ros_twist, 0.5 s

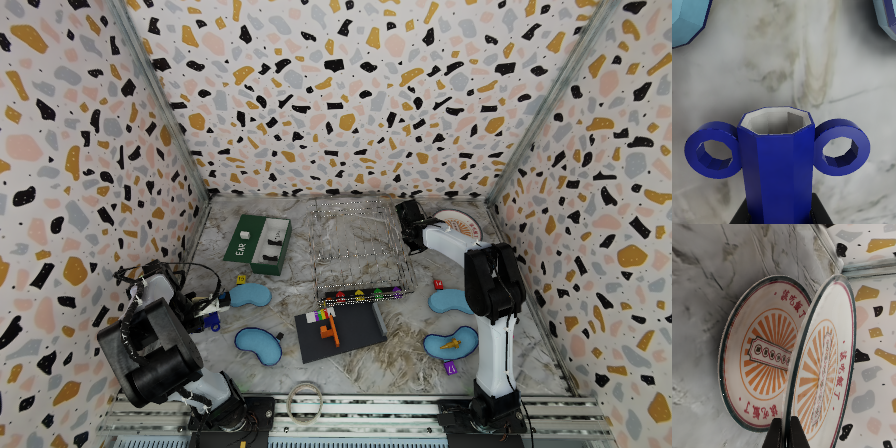R 508 -276 97, 52 -63 -57, 20 -57 80, 5. L 204 440 52, 4 -8 -100, -91 -42 -1, 28. Camera -110 67 870, 64 -1 -77, 1 -100 2

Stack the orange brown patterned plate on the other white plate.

right_twist: {linear: {x: 0.000, y: -0.001, z: -0.001}, angular: {x: -0.01, y: 0.01, z: 0.00}}
right_gripper: {position: 0.000}
left_twist: {linear: {x: 0.000, y: 0.001, z: 0.000}, angular: {x: 0.00, y: 0.00, z: 0.00}}
left_gripper: {position: 0.016}
